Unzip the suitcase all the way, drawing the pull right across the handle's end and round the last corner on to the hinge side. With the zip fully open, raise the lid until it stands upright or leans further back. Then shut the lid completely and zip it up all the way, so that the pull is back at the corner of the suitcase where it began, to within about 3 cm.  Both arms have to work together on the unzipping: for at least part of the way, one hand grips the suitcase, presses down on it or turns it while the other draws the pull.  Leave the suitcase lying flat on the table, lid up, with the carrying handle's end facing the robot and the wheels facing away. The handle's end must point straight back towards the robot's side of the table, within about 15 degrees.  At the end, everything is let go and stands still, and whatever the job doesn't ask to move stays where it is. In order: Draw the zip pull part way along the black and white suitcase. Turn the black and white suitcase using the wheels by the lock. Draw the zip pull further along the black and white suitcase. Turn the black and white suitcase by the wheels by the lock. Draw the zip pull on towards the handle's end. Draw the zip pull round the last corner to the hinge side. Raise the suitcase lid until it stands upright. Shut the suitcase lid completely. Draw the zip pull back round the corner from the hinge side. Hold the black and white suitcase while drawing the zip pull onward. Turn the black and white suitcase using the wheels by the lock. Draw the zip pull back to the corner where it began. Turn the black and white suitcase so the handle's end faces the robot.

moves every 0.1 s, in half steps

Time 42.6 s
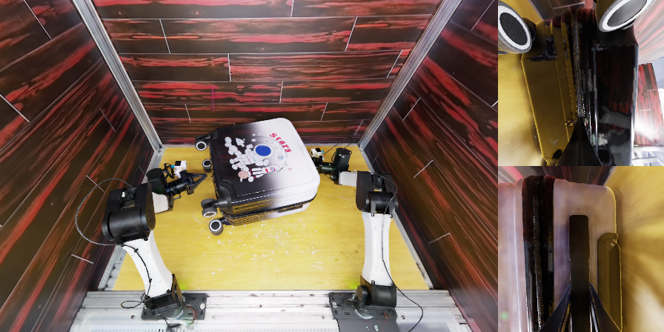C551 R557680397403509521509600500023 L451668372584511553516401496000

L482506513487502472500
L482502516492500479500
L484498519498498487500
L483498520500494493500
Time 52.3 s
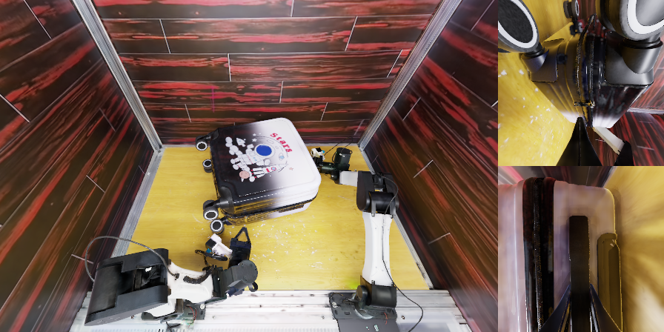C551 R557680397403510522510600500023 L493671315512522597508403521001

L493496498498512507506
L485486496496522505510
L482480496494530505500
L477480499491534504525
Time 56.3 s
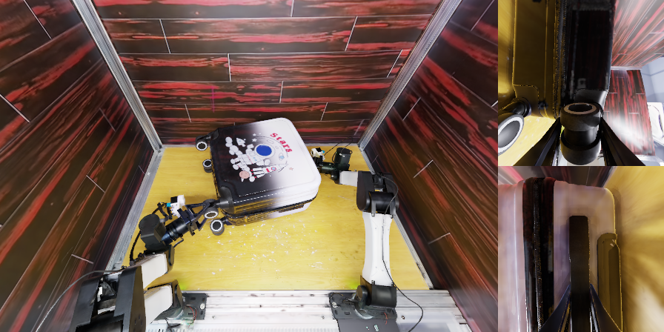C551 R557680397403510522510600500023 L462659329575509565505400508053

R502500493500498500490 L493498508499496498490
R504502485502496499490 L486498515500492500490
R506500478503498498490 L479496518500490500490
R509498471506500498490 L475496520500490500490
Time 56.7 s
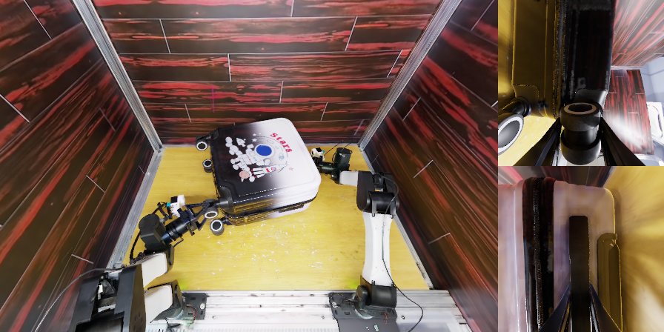C551 R557680397403510523510599500023 L462659329576509565505400508053

R510496463506502498490 L469496525500488500490
R509494459506504498490 L464496529503486500490
R510492453506508498490 L458496533503486500490
R509492449506510501490 L453494537504484502490
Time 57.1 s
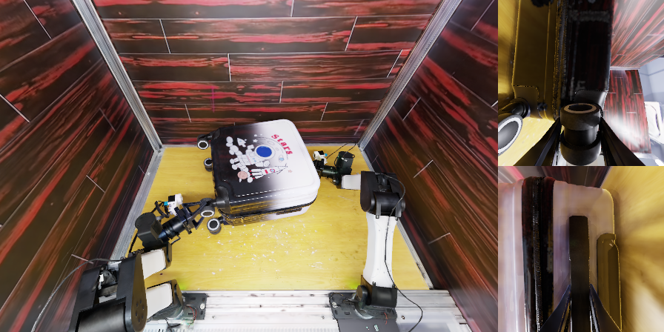C551 R558680392405512529512599499023 L458659331576508565504400508053

R506492441506514501490 L446494542503484500490
R506490436504518499490 L443494544504484502490
R505490429504522499490 L439494552504484502490
R502490424502526499490 L435494557504482502490
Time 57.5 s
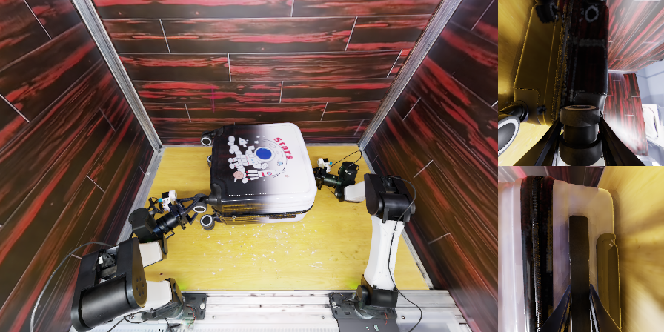C551 R558680383410513542513599498024 L451659336575508566503400508053

R501492420499530498490 L434496566501482502490
R500492418499534498490 L433496571501482502490
R499492417496538498490 L438498578501484502490
R497492418493540498490 L440498581501484502490
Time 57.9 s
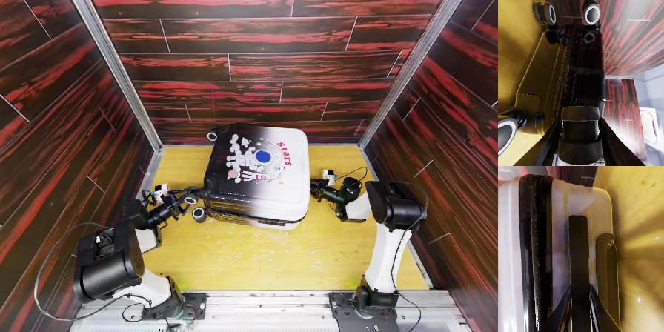C551 R557680370420516558515599494024 L442659345573507568502400509053

R497494418492544499490 L453498584500488500490
R497498421489546498490 L463498584500490500490
R498504422487546499490 L473498584500494500490
R499506427484548499490 L483498582500498500490
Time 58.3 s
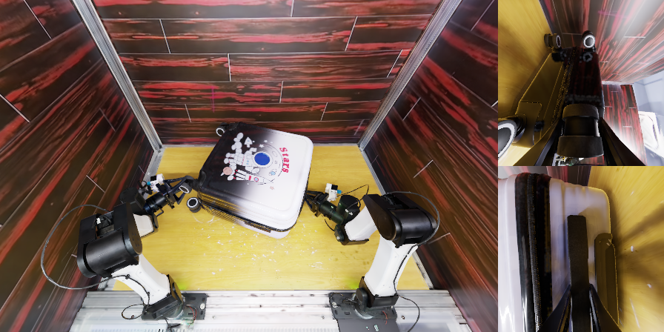C551 R554679358433520572517598489025 L435659356570507571501400509053

R500508433484548502490 L495498578500502500490
R504510438484548502490 L505498575500504500490
R509514444485548503490 L515500571499508498490
R511514450485550503490 L522500568499510498490
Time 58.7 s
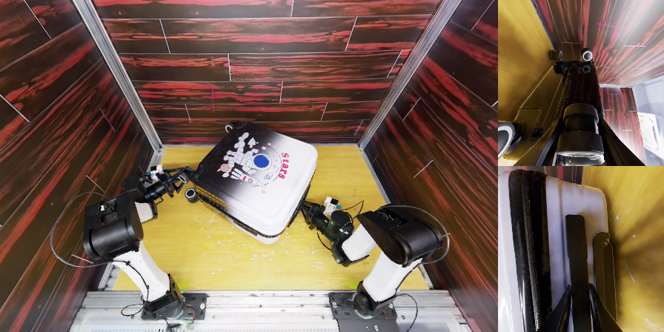C551 R549680345450526583517597480026 L431659369571507570501400509053

R511512455488550504490 L528500566499510498490
R514510458492550506490 L533500565499512498490
R514506462498548507490 L539498563500512500490
R512502466500548507490 L543498565500514500490
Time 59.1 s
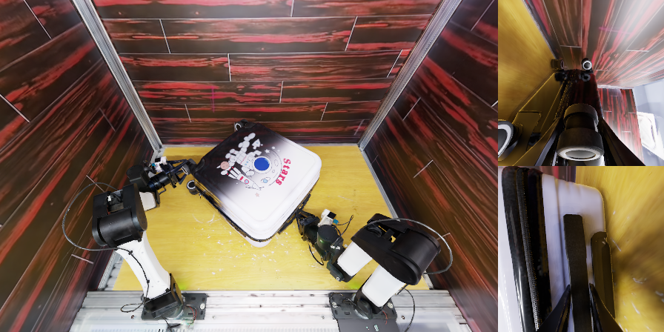C551 R545681337463528588515596475026 L432659379573507568501400509053

R506500464503546508490 L546500570500514500490
R501498460506544508490 L549500573500514500490
R491498460509538506490 L555500579500514500490
R480498463511534505490 L559500584500512500490
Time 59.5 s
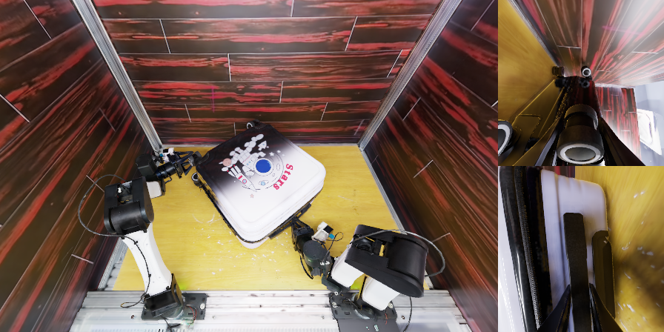C551 R541681329476526594509597475026 L436659390577507563501400510053

R470498465512526503490 L563498586500510500490
R461498467513520501490 L565498586500508500490
R455498469513512501490 L573498583
R447500472512506499490 L577498582502504499490
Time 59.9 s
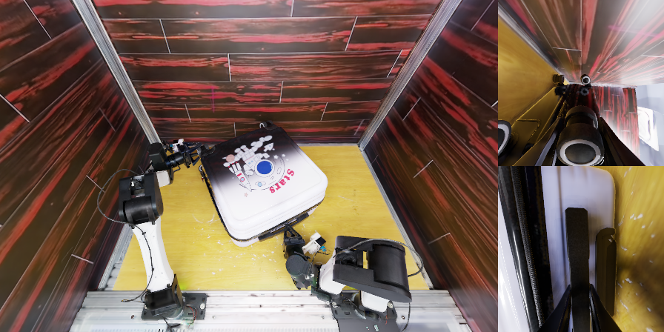C551 R533681322485520597506598481025 L443659403581507558501401510053

R441500474509502499490 L583498580
R432500475506498498490 L588498580502504499490
R427500479506494498490 L591498574
R424500481505490496490 L596498571504502499490
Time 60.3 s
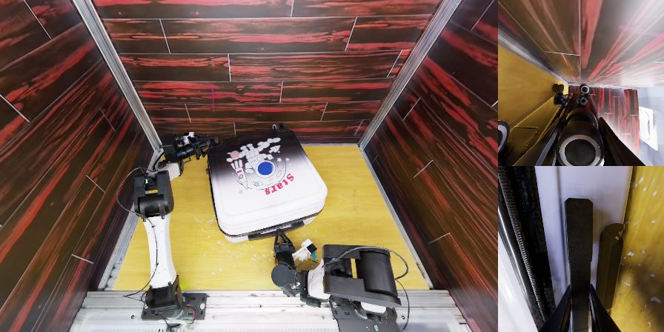C551 R524681317488515598504599485023 L454659417582507556501401510053

R430500489504490495490 L595498559
R432500492504488495490 L595498549504504499490
R444500498501492494490 L584498537504504499490
R452500503501492494490 L577496528507506500490
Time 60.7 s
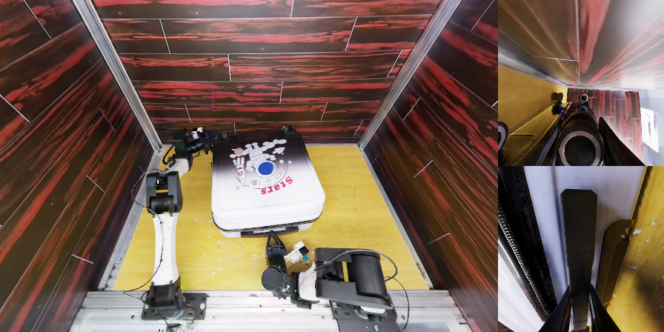C551 R518680316488513598502599487023 L462659425583506556500400510053

R464500504501494494490 L563496516507508500490
R470498507501496494490 L556494509508508501490
R481498509501498494490 L543494501508508501490
R492498513501500494490 L534492495508508501490
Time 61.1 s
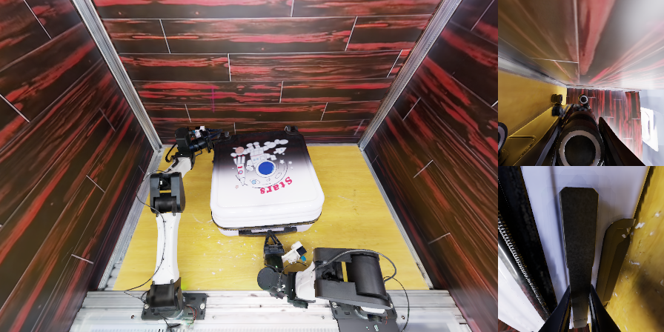C551 R516680316489513599502599487023 L464659427583505555500400509053

R491498511501498494490 L534492495508506501490
R488498511501498494490 L534492495508506501490
R488498511501498494490 L534492495508506501539
R488498511501498494490 L534492495508506501539
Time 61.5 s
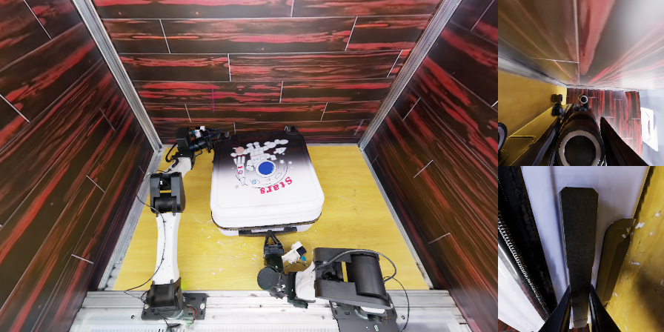C551 R516680316490513599502599487023 L465659426583505555500400509073

R488498511501498494490 L534492495508506501533
R488498511501498494490 L514492499508502501500
R488498511501498494490 L488492504508498501500
R490498510501498494490 L484494505506498501500
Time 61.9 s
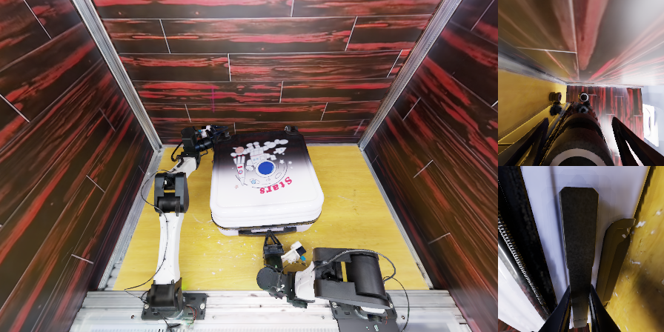C551 R516680316490513599502599487023 L471659426585504553501400507090

R491498509501496494490 L485496503
R494498505501496494490 L486496501
R495498504501496494490 L489496498503500500500
R495498504501496494490 L488496494503502500500
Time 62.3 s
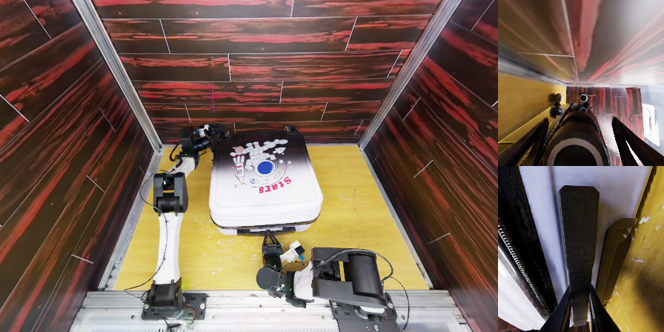C551 R515680316489513598502599487023 L469658426584504554501400505090

R497498502 L488496487504504499500
L475504476501504502500
L462516468495502504500
R504498499 L443520462488498511500
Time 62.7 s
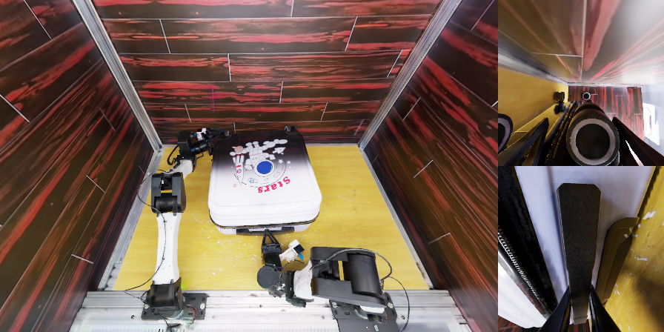C551 R514680317486514598502599487023 L465663424585505553502400507091

R507498500501502494490 L431494464490496520500
R508498501501504494490 L435486466487494527500
R508498501501504494490 L445488466484494529500
R508498501501504494490 L471502454481500529475
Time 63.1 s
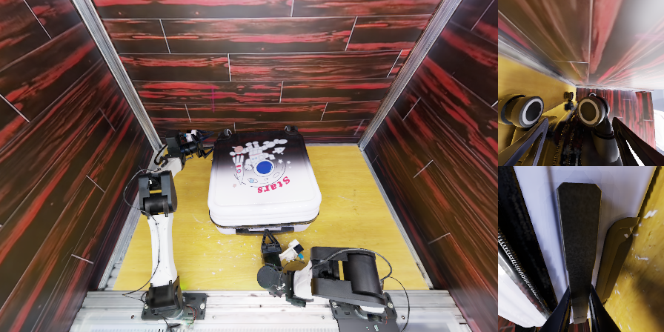C551 R514681317486514598502599486023 L453664421581517556513401511086

R508498501501504494490 L487514445477506529475
R508498501501504494490 L493528423478516524460
R507498500501504494490 L495534405480524520460
R507498500501504494490 L489518397490532507460
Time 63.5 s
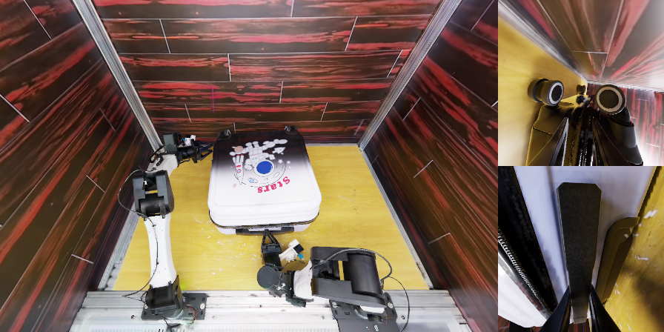C551 R514680317486514598502599486023 L451671413581532549526405519029

R507498500501504494490 L487504391498538494465
R508498501 L492490407502534486478
R506498501 L498482422503528483500
R506500501 L507478448502520486500
